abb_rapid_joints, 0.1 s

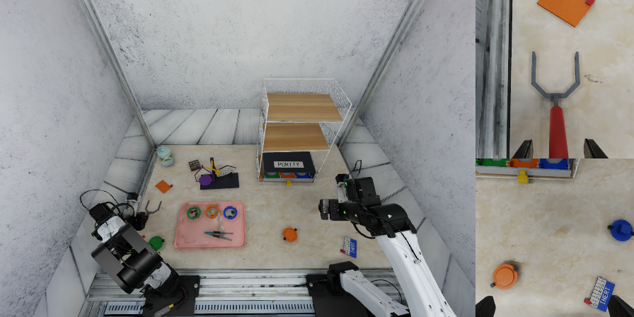R joints 10 50 65 -73 6 8, 202 -287 238, 55 0 -84, 0 -100 0, 93. L joints 51 80 42 -27 31 47, 252 479 68, 62 -5 -78, -6 -100 2, 41. Camera -135 56 890, 66 0 -75, -1 -100 0
T_ROB_R: MoveAbsJ [10.0,49.9,65.3,-72.7,5.5,7.9], vmax, fine, tool0;
T_ROB_R: g_MoveTo 93.0;
T_ROB_L: MoveAbsJ [50.9,80.5,41.8,-27.2,30.7,47.0], vmax, fine, tool0;
T_ROB_L: g_MoveTo 40.6;

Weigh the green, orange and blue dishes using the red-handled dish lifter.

T_ROB_L: MoveAbsJ [50.4,81.9,40.2,-23.5,29.9,45.6], vmax, fine, tool0;
T_ROB_L: g_MoveTo 39.8;
